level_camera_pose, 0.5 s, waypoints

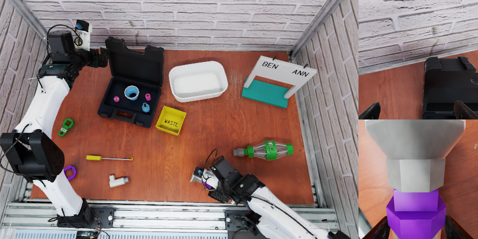R 146 883 57, -21 97 9, 41 0 91, 62. L -310 696 535, 19 58 79, 97 0 -23, 88. Camera 911, 1 94 34, 100 -1 0
R537721264479597509541500591062 L422674384519558579597500477088

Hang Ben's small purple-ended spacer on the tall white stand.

R537721264480597509541500591023 L424673381519560578598497478089
